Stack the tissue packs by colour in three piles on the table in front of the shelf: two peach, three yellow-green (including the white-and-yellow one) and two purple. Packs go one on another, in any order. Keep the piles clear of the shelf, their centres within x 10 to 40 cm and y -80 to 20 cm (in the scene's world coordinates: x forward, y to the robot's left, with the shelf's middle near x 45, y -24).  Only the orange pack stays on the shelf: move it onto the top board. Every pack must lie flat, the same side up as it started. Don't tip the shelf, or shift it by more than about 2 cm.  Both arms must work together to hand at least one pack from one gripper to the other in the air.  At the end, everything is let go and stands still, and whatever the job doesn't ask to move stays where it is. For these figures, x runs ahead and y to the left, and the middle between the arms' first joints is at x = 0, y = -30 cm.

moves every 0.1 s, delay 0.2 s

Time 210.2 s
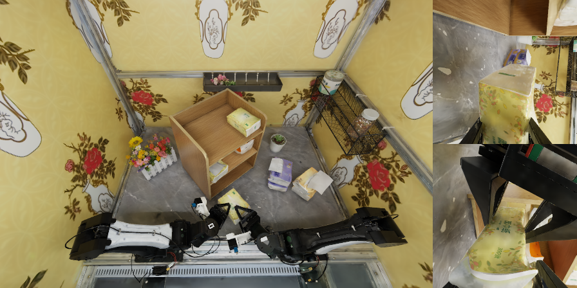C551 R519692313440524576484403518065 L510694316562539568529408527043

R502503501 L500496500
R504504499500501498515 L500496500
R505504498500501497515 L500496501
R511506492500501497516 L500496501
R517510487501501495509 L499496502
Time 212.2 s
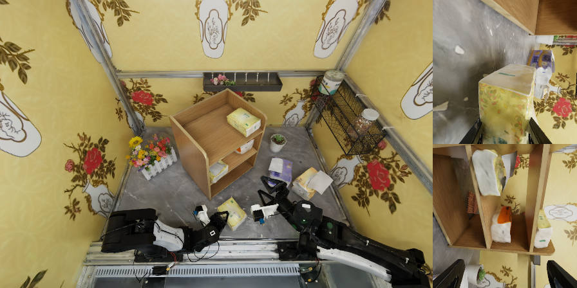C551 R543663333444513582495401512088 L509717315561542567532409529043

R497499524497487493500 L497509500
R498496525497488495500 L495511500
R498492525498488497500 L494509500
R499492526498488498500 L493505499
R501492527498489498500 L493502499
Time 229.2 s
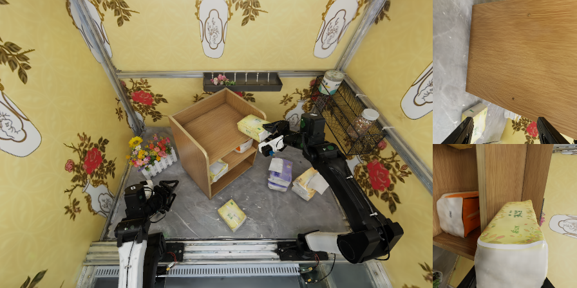C551 R546638375433536565474407524046 L456678332549547574526412539067

hold
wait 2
R511497490501502501490
R521496479503503502490
R522498478502503502490
R523503475502503503490
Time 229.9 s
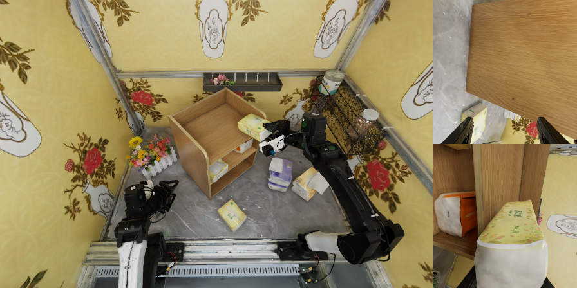C551 R548636373434533567475406522046 L456678332549547574526412539067

R524509477500503503490
R527516475499504503490
R515523473499503502490
R499531471
R489538473497499501490
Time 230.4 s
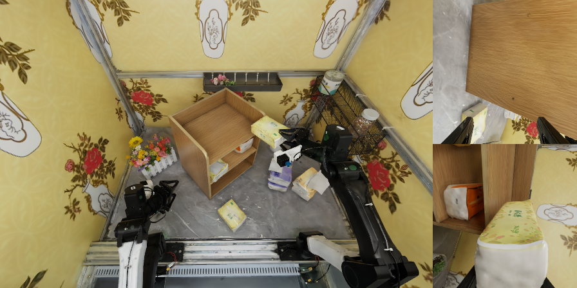C551 R560634361437526574480403517046 L456678332549547574526412539067

R485540478496500501490
R485540483496502500490
R484539485497503500490
R485539487497505500490
R486540488498506500490
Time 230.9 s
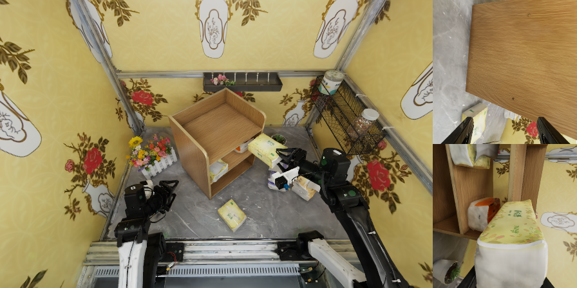C551 R552646347433527569480404517046 L456678332549547574526412539067

R487539489498507500490
R487538489498507500490
R487537490499508500490
R488536490499509500490
R488538491499510500490
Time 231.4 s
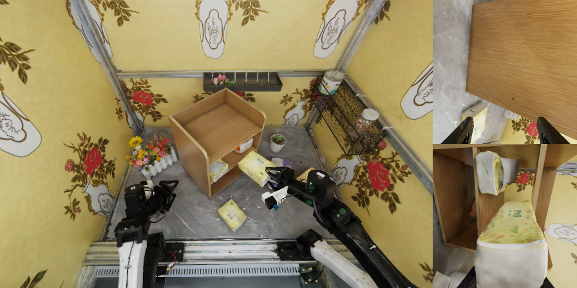C551 R544658336430527566479404517046 L456678332549547574526412539067

R489537491499510500490
R490534492500511500490
R490533492501511501490
R490532491501511501490
R490532491501511502490
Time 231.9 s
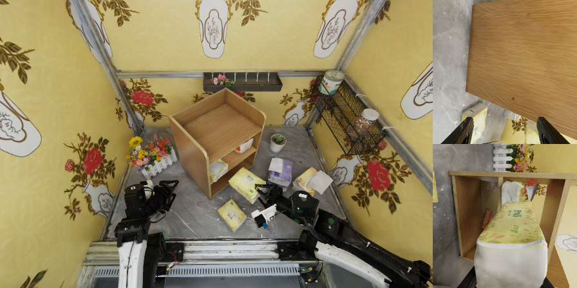C551 R534674325429530564476405519045 L456678332549547574526412539067

R490531491501512503490
R488532491501512503490
R488533491501511502490
R489532492501511503490
R490531493501511504490
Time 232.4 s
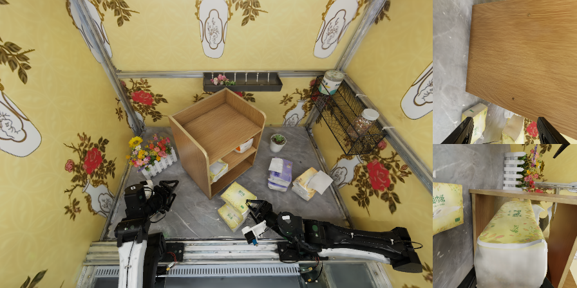C551 R527688315430533563473406519045 L456678332549547574526412539067

R494523497501510505490
R498522502500510506490
R501520505500509505490
R501519505500507505490
R503515504500506503490
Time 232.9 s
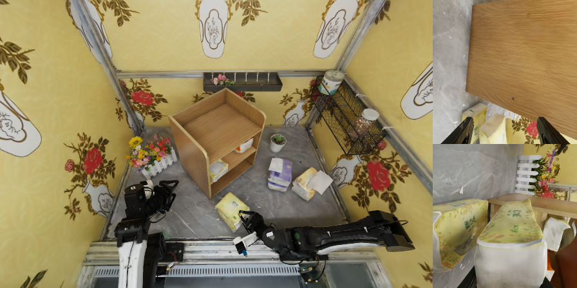C551 R522700311434535566472406521045 L456678332549547574526412539067

R504514505501505503490
R505513505501505503490
R506516505501505501490
R507514505501505501490
R507511505501505501490
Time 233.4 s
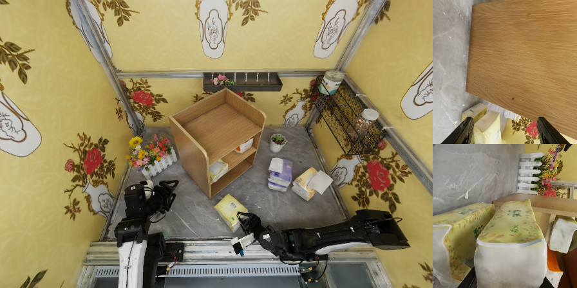C551 R521705311434535567473406523045 L456678332549547574526412539067

R508512505501504501490
R508514505501504500490
R509515505501504500490
R508512504501504500490
R508508504501504500490
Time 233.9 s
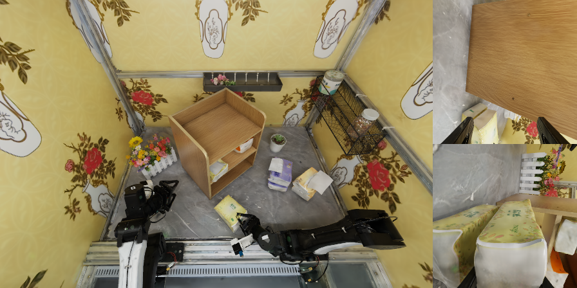C551 R520708311434535567474406523045 L456678332549547574526412539067

R508506504501504500490
R509507505501504500490
R509507505501504499490
R510508505501504499490
R509507504501504498490
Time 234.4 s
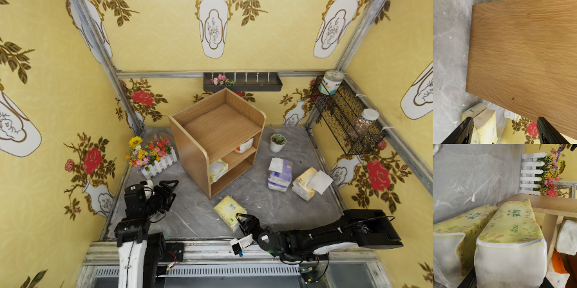C551 R520708311433534567476406523045 L456678332549547574526412539067

R507505503501503499490
R505505502
R504504501
R502504500
R501503500
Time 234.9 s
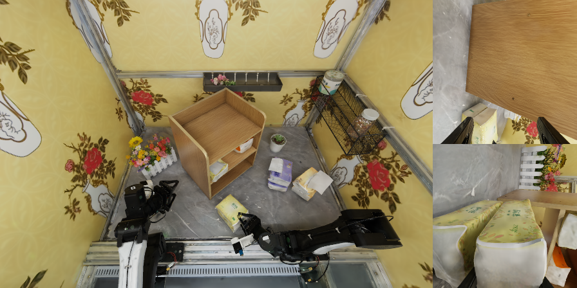C551 R522709312436532569477405523045 L456678332549547574526412539067

R501503499
R501503499
R501503499
R501503499
R501503499
R501503499
R501502499
R501502499
R501502499
R500502500
R500502500
R500502500
R500502500
R500502500500500499514
R500502500500499499512
R500502500500499499510
R499498500
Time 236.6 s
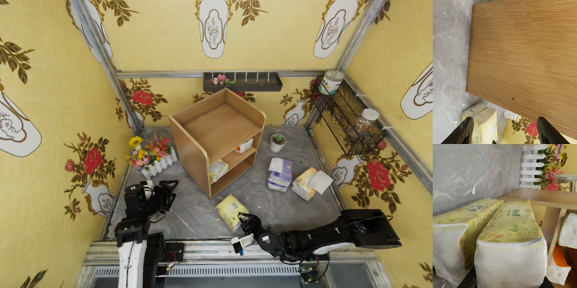C551 R523710312437534570475406523056 L456678332549547574526412539067

R497497499
R497497499
R497495500498500499514
R496493501496500497514
R499492498493500494508
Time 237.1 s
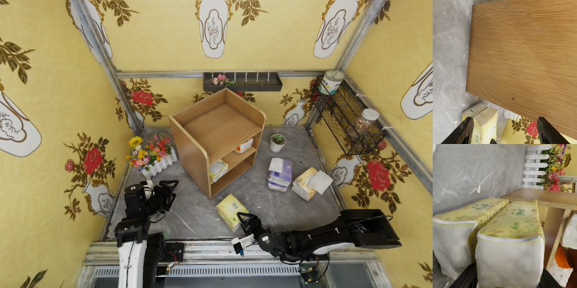C551 R523711312437534569475406523062 L456678332549547574526412539067

R503494494491500492500
R511495487490500492500
R518496481491501492500
R518484482493501495500
R516470488496503497500
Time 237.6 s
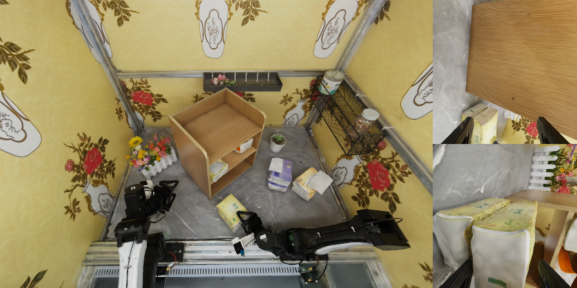C551 R524709310438544565468410530069 L456678332549547574526412539067

R513451502500506500520
R510440509503506502520
R503452524507505504510
R496466536509504505500
R490478543511503506500
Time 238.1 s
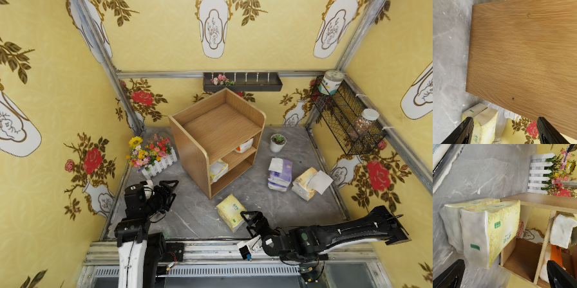C551 R527693306438547563468412534088 L456678332549547574526412539067

R480478539512499509500
R473476536512496512500
R471472535513495513500
R470469533512495514500
R472468527511494514500
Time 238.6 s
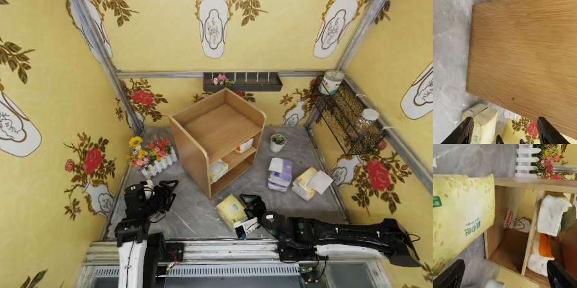C551 R525692324442539571471408527088 L456678332549547574526412539067

R475467522510495514500
R480469516509496513500
R481471513507497511500
R483473512506498509500
R485474512505499508500
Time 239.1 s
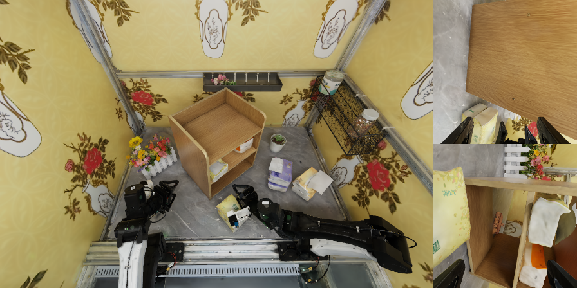C551 R518690333437532571476405521088 L456678332549547574526412539067

R486472512505500508500
R487472512505500509500
R487473512505500508500
R487475512505500508500
R488474510505500507500
